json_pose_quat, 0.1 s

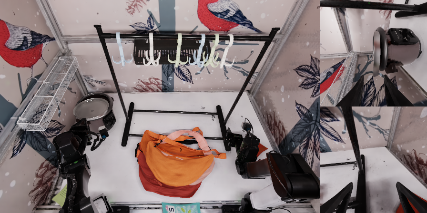R 360 -345 98, 95 -21 -25, -21 -98 0, 90. L 334 410 219, 98 10 -18, -18 -3 -98, 39. Camera -131 62 882, 65 0 -76, -1 -100 -1
{"right": {"position": [0.360, -0.345, 0.098], "rotation": [0.067, 0.787, -0.084, 0.608], "gripper": 0.090}, "left": {"position": [0.334, 0.410, 0.219], "rotation": [0.471, -0.572, 0.514, -0.432], "gripper": 0.039}}

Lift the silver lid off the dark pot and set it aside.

{"left": {"position": [0.346, 0.409, 0.214], "rotation": [0.471, -0.576, 0.514, -0.427], "gripper": 0.031}}
